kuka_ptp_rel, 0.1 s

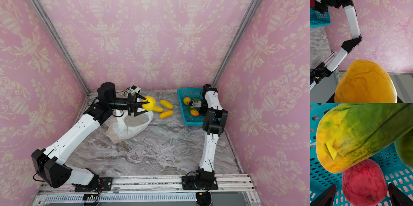R joints -12 139 126 -70 10 -85, 483 -439 52, 7 -19 -98, 94 -30 13, 82. L joints -29 83 83 -9 63 -81, 263 -13 405, -3 -100 -8, -2 -8 100, 59. Camera -110 -45 880, 63 -1 -77, -1 -100 0

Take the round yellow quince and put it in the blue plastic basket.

R: PTP_REL {A1 -0.54, A2 -1.21, A3 2.50, A4 -3.60, A5 -2.09, A6 -0.12}
R: GRIP(81.6)
L: GRIP(54.8)
